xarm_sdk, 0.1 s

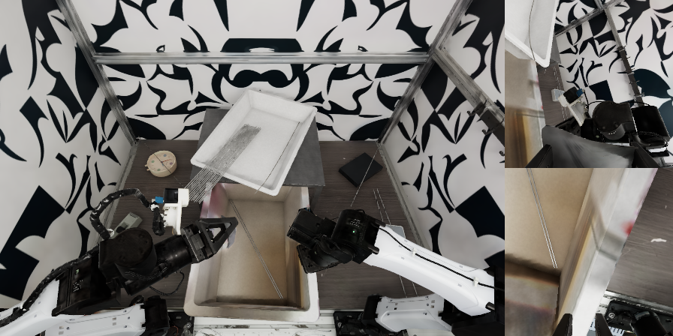R 127 -118 212, 18 6 -98, 27 -96 -1, 20. L 126 94 409, 57 -80 -17, -26 -38 89, 61. Camera -106 48 903, 61 -1 -79, 0 -100 1
right.set_servo_cartesian([127.0, -118.3, 211.8, -179.4, -10.7, 15.7])
right.set_gripper_position(185)
left.set_servo_cartesian([126.1, 93.5, 408.7, 101.0, -25.1, 30.6])
left.set_gripper_position(571)

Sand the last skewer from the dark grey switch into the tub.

right.set_servo_cartesian([139.4, -156.7, 218.7, -179.6, -12.4, 10.9])
right.set_gripper_position(198)
left.set_servo_cartesian([126.0, 93.7, 408.8, 100.9, -25.1, 30.6])
left.set_gripper_position(532)
